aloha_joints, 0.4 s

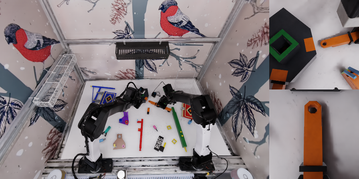R joints 16 120 78 -27 -17 -40, 428 -134 17, 26 38 -89, 85 -53 1, 18. L joints -31 109 68 -2 11 10, 418 19 100, 53 -52 -67, -71 -71 -1, 35. Camera -126 65 876, 65 -1 -76, -2 -100 -1
[-0.533, 1.899, 1.182, -0.032, 0.192, 0.172, 0.39, 0.275, 2.091, 1.358, -0.472, -0.296, -0.692, 0.20]

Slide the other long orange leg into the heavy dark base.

[-0.533, 1.899, 1.182, -0.032, 0.192, 0.172, 0.40, 0.278, 2.093, 1.368, -0.452, -0.335, -0.680, 0.00]
